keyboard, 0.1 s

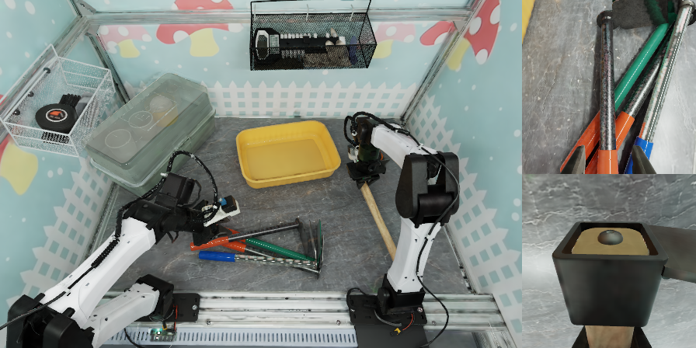R 341 768 492, 18 98 -9, 97 -16 18, 23. L -97 697 306, 66 73 16, 26 -2 -97, 34. Camera 829, 0 82 57, 100 0 0

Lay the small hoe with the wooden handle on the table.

R> f8 w2 i1 x23 L> x1
